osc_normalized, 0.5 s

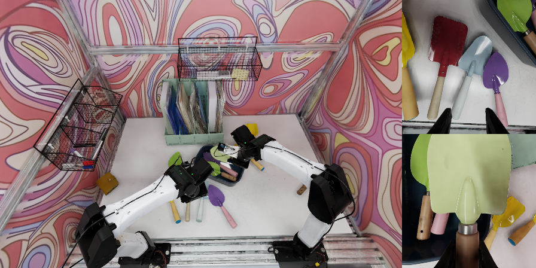R 359 -95 114, 35 13 -93, 88 -38 28, 22. L 194 98 125, 22 -14 -97, 27 -94 20, 38. Camera -102 69 872, 63 1 -78, -1 -100 -2

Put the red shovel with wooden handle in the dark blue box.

[0.073, 0.080, -0.053, -0.008, -0.045, 0.121, 0.88, -0.123, 0.177, -0.041, 0.082, -0.056, -0.225, 0.18]
